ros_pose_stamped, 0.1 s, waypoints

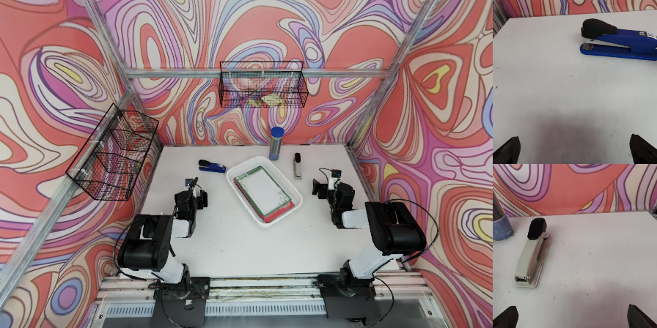R 412 -304 94, 95 2 -32, 0 -100 -6, 91. L 374 311 67, 88 12 -45, 9 -99 -9, 91. Camera -123 64 882, 64 0 -77, -1 -100 0
right_pose: {position: {x: 0.4121, y: -0.3043, z: 0.0940}, orientation: {x: -0.812, y: 0.016, z: -0.583, w: 0.024}}
right_gripper: {position: 0.0914}
left_pose: {position: {x: 0.3745, y: 0.3109, z: 0.0667}, orientation: {x: -0.852, y: -0.017, z: -0.519, w: 0.063}}
left_gripper: {position: 0.0914}

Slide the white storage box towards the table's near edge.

right_pose: {position: {x: 0.4180, y: -0.2909, z: 0.0975}, orientation: {x: -0.812, y: 0.016, z: -0.583, w: 0.024}}
